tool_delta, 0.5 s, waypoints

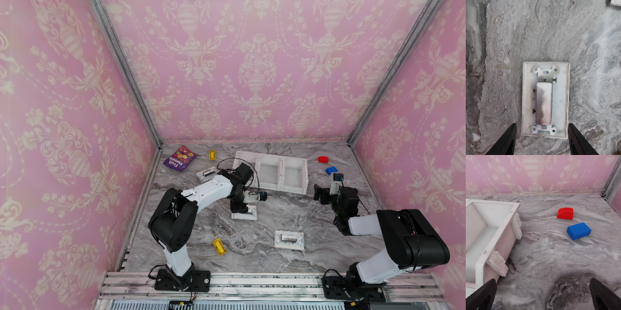R 401 806 498, 3 39 92, 100 1 -3, 93. L 19 816 414, 23 97 9, 1 9 -100, 51. Camera 897, -2 76 65, 100 3 0

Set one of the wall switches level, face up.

L499501544489493500499
